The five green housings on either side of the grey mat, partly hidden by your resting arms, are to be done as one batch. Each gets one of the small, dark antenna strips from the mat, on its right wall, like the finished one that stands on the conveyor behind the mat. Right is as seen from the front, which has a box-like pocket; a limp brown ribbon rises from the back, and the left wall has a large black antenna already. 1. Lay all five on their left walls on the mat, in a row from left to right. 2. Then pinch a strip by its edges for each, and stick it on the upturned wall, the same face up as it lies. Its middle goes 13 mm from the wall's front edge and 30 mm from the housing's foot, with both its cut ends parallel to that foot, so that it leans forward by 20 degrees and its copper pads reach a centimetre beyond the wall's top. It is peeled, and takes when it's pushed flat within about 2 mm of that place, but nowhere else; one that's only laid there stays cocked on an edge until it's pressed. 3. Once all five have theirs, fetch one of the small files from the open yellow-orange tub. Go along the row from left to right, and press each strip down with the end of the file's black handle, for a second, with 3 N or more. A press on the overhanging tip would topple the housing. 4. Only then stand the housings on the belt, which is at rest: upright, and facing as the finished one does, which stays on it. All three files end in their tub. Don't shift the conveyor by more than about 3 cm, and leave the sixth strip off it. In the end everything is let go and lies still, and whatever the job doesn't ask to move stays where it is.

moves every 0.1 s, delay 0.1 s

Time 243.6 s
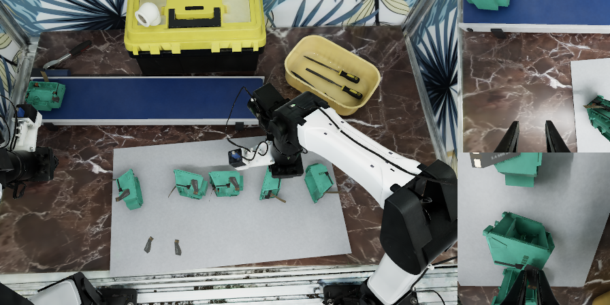C567 R528696325500600500491500600013 L400685325499591542600499502031

R500504499
R500504499
hold
hold
hold
hold
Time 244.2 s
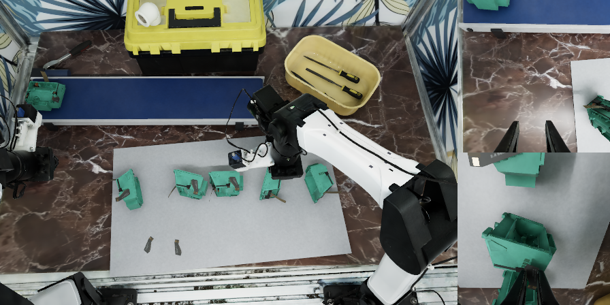C567 R528697325500600500491500600013 L400685325499591542600499502031

hold
R500502500
R501505499499499499500
R501505500
R500503500
R500503500
R500503500
R500503500
R500503500
R500503500
R500502500
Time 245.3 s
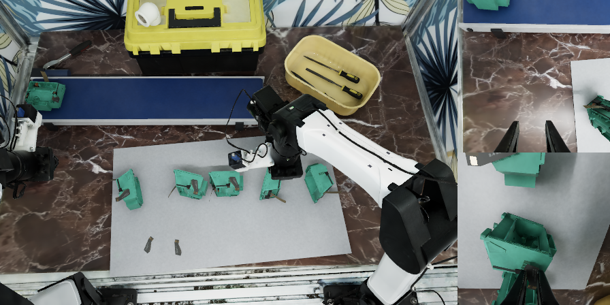C567 R528697325500600500490500600013 L400685325499591542600499502031

R500502499
R501504498
R502507497498500499500
R503510495497500498500
R503510495497500498500
R503509495497500498500
R503509495497500499500
R502508495
